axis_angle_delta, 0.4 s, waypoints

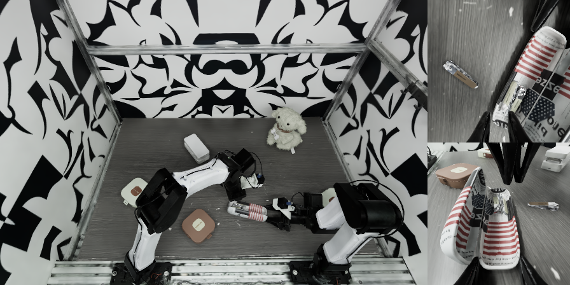R 207 -156 16, 25 90 -35, 96 -27 -1, 43. L 264 -42 61, 0 -28 -96, -98 -20 6, 18. Camera -122 67 885, 63 -1 -78, -1 -100 1

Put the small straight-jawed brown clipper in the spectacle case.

right rotation: 0.25 0.90 -0.35 0.1; gripper: 0.0
left position: 3.5 -2.0 0.9; rotation: -0.14 -0.21 0.97 24.2; gripper: 1.7
